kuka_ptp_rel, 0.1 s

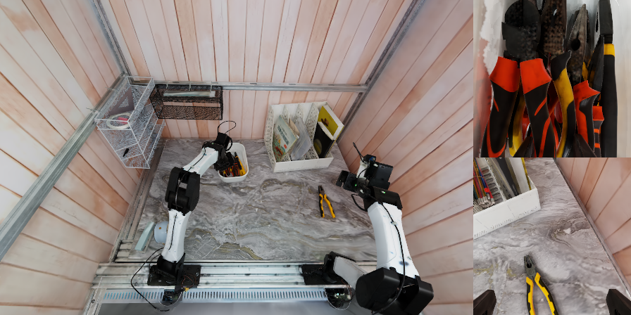R joints -19 62 58 -39 2 2, 303 -417 225, 68 -27 -68, -37 -93 0, 90. L joints -20 129 109 -47 8 -41, 493 104 64, 32 -25 -91, 28 -89 35, 30. Camera -121 73 892, 63 -1 -78, -1 -100 1

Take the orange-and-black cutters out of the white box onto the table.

L: PTP_REL {A1 0.08, A2 0.00, A3 -0.12, A4 -0.06, A5 -0.34, A6 -0.06}
L: GRIP(31.8)
